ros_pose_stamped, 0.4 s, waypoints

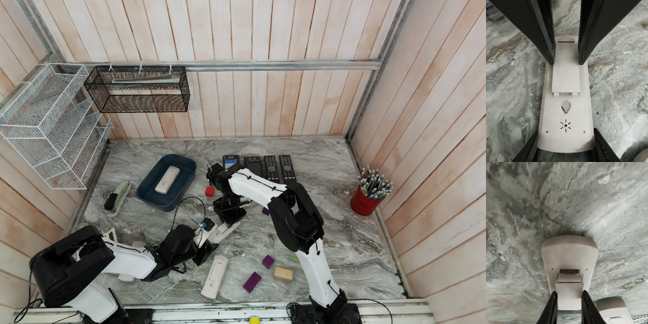R 293 -12 44, -13 16 -98, -73 -68 -1, 24. L 240 45 13, 53 -57 -63, -73 -68 0, 48. Camera -138 -68 891, 64 -1 -77, -2 -100 -1
right_pose: {position: {x: 0.2930, y: -0.0119, z: 0.0438}, orientation: {x: -0.912, y: 0.397, z: 0.093, w: 0.047}}
right_gripper: {position: 0.0240}
left_pose: {position: {x: 0.2400, y: 0.0451, z: 0.0132}, orientation: {x: 0.827, y: -0.361, z: 0.396, w: 0.172}}
left_gripper: {position: 0.0484}

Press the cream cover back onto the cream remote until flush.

right_pose: {position: {x: 0.2909, y: -0.0146, z: 0.0316}, orientation: {x: -0.911, y: 0.398, z: 0.098, w: 0.035}}
right_gripper: {position: 0.0198}
left_gripper: {position: 0.0415}
